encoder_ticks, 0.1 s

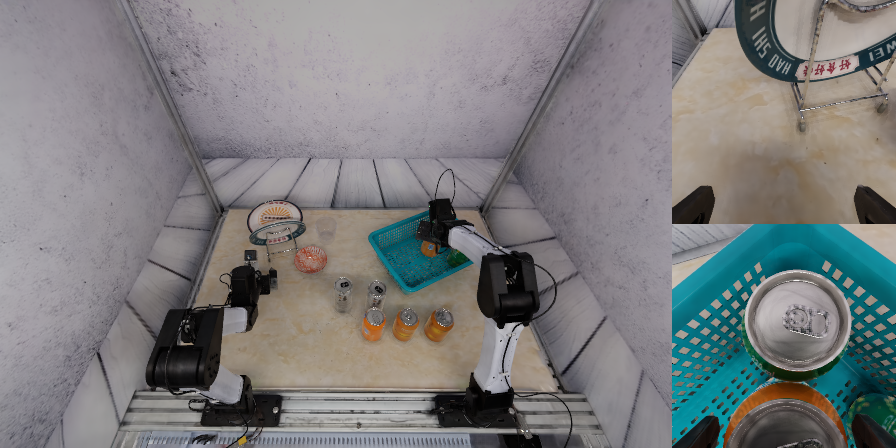R joints 6 118 89 -26 15 21, 526 -299 100, 58 -21 -79, -35 -94 -1, 81. L joints 1 88 24 35 -5 0, 384 325 81, 87 9 -48, 8 -100 -6, 88. Camera -125 53 898, 66 1 -75, 0 -100 -1
2118,3389,3060,1749,2218,2289,81,2056,3047,2323,2441,1990,2053,88

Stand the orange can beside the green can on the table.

2119,3390,3061,1747,2222,2294,76,2056,3047,2323,2441,1990,2053,88
